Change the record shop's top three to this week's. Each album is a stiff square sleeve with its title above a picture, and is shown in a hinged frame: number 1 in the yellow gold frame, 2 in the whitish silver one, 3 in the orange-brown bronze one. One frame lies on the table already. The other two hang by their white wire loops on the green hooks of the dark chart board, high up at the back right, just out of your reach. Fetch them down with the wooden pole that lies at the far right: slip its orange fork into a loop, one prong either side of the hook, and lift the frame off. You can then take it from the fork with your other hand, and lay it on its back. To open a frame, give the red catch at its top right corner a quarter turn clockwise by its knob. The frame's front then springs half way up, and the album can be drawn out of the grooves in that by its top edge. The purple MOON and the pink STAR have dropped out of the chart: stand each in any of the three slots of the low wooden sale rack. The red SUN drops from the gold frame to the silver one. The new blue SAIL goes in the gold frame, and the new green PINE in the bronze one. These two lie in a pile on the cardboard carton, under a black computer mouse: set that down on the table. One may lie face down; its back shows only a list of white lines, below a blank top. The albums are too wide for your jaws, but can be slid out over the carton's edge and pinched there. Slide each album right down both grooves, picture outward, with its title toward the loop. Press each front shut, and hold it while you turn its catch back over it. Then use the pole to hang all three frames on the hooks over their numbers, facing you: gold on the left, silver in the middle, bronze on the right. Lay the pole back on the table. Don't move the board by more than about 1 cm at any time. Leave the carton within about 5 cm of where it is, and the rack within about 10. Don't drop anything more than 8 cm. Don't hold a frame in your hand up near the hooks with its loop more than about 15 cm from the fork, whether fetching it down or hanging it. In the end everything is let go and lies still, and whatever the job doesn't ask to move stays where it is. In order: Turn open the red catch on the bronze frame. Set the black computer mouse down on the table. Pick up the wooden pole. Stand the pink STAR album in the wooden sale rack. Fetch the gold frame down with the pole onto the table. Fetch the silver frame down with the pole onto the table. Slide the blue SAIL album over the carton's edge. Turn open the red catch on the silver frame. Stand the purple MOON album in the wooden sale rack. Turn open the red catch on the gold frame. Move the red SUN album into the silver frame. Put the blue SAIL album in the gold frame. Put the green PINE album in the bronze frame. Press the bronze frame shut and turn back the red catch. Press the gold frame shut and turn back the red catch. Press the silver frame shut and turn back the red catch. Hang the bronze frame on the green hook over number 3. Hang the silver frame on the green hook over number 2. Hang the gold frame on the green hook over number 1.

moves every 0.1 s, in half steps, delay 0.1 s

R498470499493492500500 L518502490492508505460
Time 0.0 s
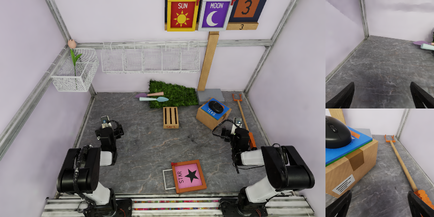C551 R603700379526540588596486477092 L426693381473531591596502528092

R499442497484484499500 L535504482488516509460
R496418500481478500500 L544504475483520513462
R492410505477472500500 L557504469479526515481
R482438498462464500500 L563510466475530517490
R480476490458468500500 L551516468476526516500
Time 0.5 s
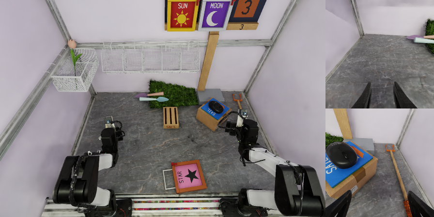C551 R604683382519543588598485486092 L432692378480536591598508518035

R472480497455466500500 L555522464472528518500
R466476502455462500500 L561528458468530520500
R460468522455458500500 L573524454465536523500
R456476534454456502500 L574520452465536523500
R447502540451456503500 L570518456465536523500
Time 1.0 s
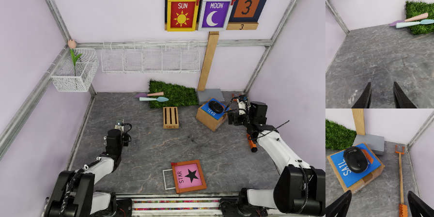C551 R601673386505558581598483506092 L444693372492546588598518500034

R441518541451458503500 L567512459466534524500
R453522523461468502500 L545508469474524519500
R448520524466468502500 L543508468477524519500
R446516530466466502500 L544506466477524519500
R451508538472470504500 L543500472481522516500
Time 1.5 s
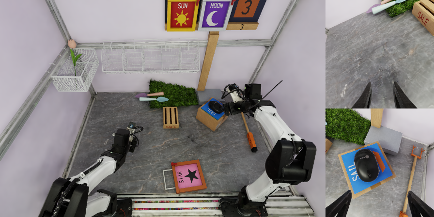C551 R593672399489577563594488531092 L457697364504564577592527473034

R449512541470468503500 L545494474482522517500
R446516537465466504500 L544494471481524519500
R451512533469470504500 L539496475483520516500
R463518503475478503500 L544498471480524518500
R476520471479486503500 L550504465475526522500
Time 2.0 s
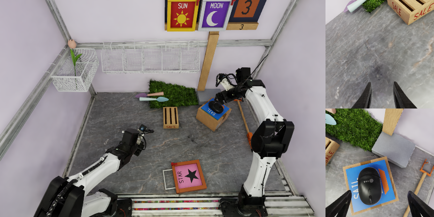C551 R586672414480584550588493547092 L468697358511573568584530454034

R483510471486492503500 L561506458471532524500
R486502484492494505500 L562506456470532526500
R486500489495494504500 L557510453470532526500
R486498492497494505500 L557510450469532528500
R489498495498494503500 L557510450469534528500
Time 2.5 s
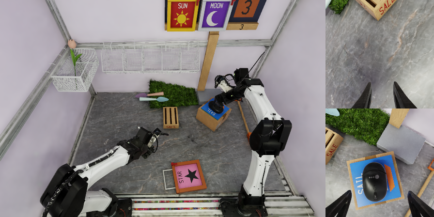C551 R585675411479587544587496550092 L481698352515583553569530434034

R492496497 L557508450467534527500
R496498500 L558508449468534525500
R497504501 L557510446468534525500
R500506500 L556510443465536526500
R500506500 L556508443465536526500
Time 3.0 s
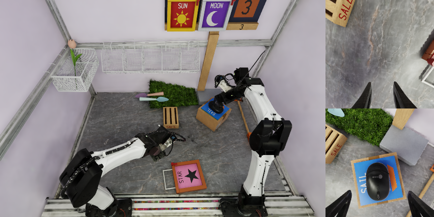C551 R584674410476587543585498552092 L497700343512594533546524415034

R502504501 L532506456474526519500
R502504501 L527506456476524520500
R502504501 L522504457477524519500
L533504462477524519500
L520502468482518514500
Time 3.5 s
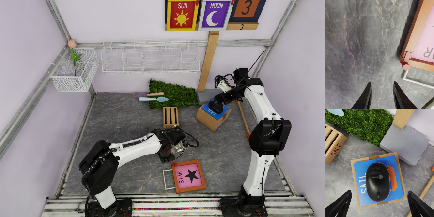C551 R583674410476587542585498552092 L507701337506598518529516406034

L511502471483516513500
L506502471483514513500
L511500474485514512500
L511502474485514512500
L509502475486512510500
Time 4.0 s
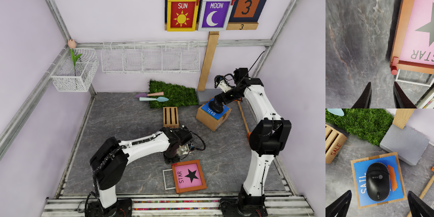C551 R583674410476587542585498552092 L512702334503599511520510403034

L508500476486512510500
L508500476486512510500
L506500478486510510500
L501500479490508508500
L494500482490506508500
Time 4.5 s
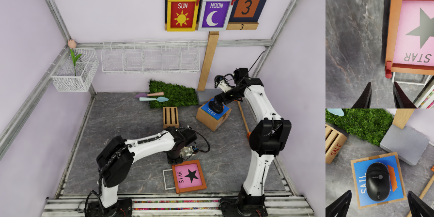C551 R583674410476587542585498552092 L515702333501600507515507401034

L493500484493504507500
L492500486494504506500
L494500487494504506500
L496500491495502504500
L497500493
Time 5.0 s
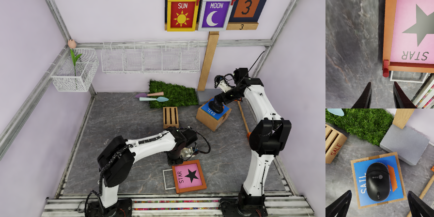C551 R583674410476587542585498552092 L515702331499600505513505401034

L498500496
hold
hold
hold
hold
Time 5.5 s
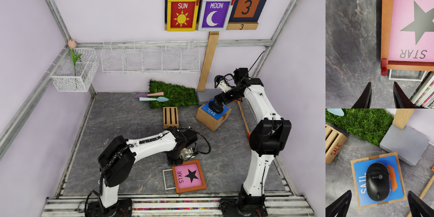C551 R583674410476587542585498552092 L514702331498600503513503401034

R497520501500498500500 L499514497500502500500
R492540502500494500500 L498530496
R490556501500492500500 L496542495503504499500
R488548504504490500500 L496548495
R488526509506492501500 L500536500
R488514511508492503500 L504530505
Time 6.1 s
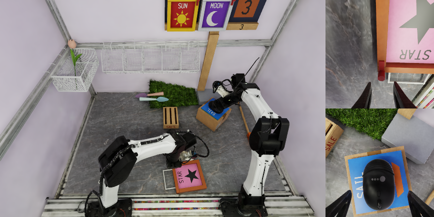C551 R583684409476589539584499554092 L513707329497600503511503401034

R486510510508492503500 L503528507
R486520503505494503500 L498530503
R487518502503494502500 L496526502
R487512502503496502500 L496520502
R488506504505496503500 L498514503
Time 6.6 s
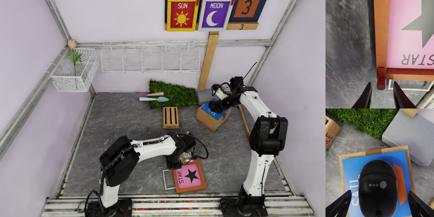C551 R583688410475588540583498556092 L514710329498600503511503401034

R489512503502496504500 L496512502
R490512501 L493512503
R490508501 L494512501
R490508501 L494510501
R489506498 L496506502
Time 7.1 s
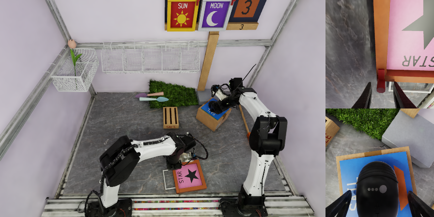C551 R583690410475588541583497556092 L514711329498600503510504401034

R489504498 L498502503
R489504498
R490504496
R492502497
R492502497
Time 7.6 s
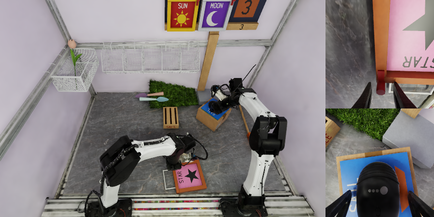C551 R582691410474587541582498557092 L514712329498600504510504401034

R496500500
hold
hold
hold
hold
R502500501501500498460 L500498500500500500465
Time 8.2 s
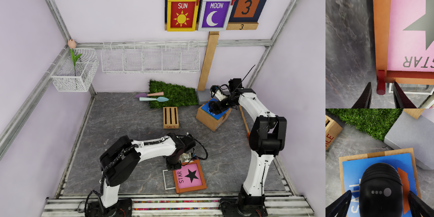C551 R581691410473587541582499557092 L514712329498600504510504401034

R500500500501500498460 L500500500500500500465
R500500500500500500473 L500500500500500500487
R501500498500500500484 L501500503500500500488
R501500498500500500484 L500500500500500500488
R501500498500500500484 L500500500
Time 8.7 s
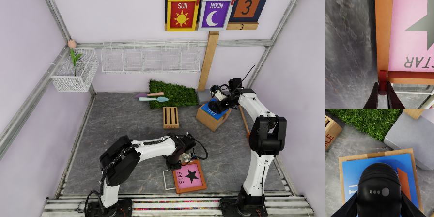C551 R581691410473587541582498558062 L514712329498600504511504401013

R502478489 L502500501499526502490
R502456482 L501500503500554504490
R504446455 L502500501500580504490
R507436429 L502500501499596506490
R508440411 L500500500500596507490
R507446408507500500490 L500500500500592507490
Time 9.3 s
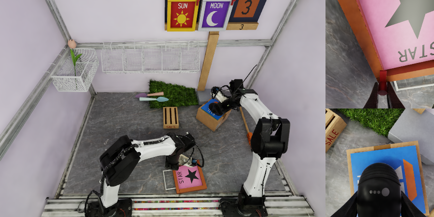C551 R581688403473588538581500558062 L514712329498600504475503403013

R508460415507500500490 L500500500499584506490
R511470422507502500490 L500500500499582506490
R512472427509502501490 L500500500500580504490
R513472426512502500490 L500500500500578504490
R513474426512500500490 L500500500499580506490
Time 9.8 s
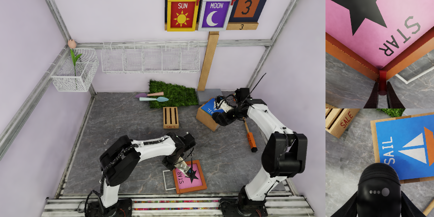C551 R582686383473589536581501558062 L513712329498600504431502427012

R512478427513500501490 L498500499500582507490
R509482435512500500490 L498500499499578506490
R507500439511500502490 L498500499499582506490
R507512443511500502490 L498500499500588507490
R507514458509500501490 L498500499499576506490
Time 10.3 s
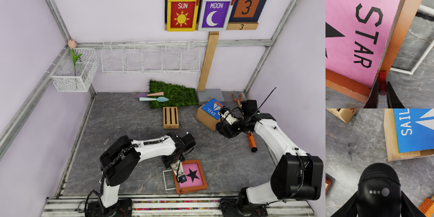C551 R583688366473589537581500558062 L513712329498600505405500467012

R506524468511500502490 L497500498500550504490
R506534478513500501490 L497500498500528504490
R506536483512502500490 L495500497500514504490
R506540487512502500490 L495500497500508504490
R505538496516500501490 L495500497498506503490
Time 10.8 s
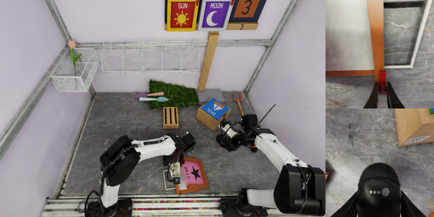C551 R584700355473590535581502558062 L513712330498600506400499492013

R506532499516500501490 L495500497
R507526504514500500490 L495500497
R506518513516500501490 L495500497
R506516513515500502490 L495500497
R504516512513502501490 L495500497
